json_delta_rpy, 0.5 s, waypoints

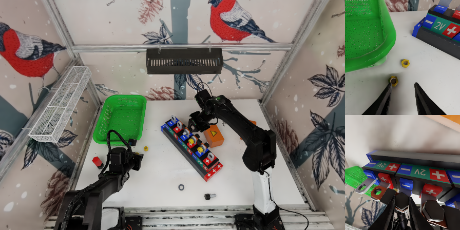R 406 -34 149, 9 43 -90, -79 -52 -33, 24. L 311 247 56, 75 -28 -60, -31 -95 6, 42. Camera -111 72 887, 64 -1 -77, -2 -100 0

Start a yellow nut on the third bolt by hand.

{"right": {"position": {"x": -0.9, "y": 1.7, "z": -1.1}, "rotation": {"roll": 0.7, "pitch": 0.5, "yaw": 0.4}, "grip": 0.00}, "left": {"position": {"x": -7.9, "y": 22.1, "z": -10.9}, "rotation": {"roll": 4.7, "pitch": 1.9, "yaw": 1.6}}}
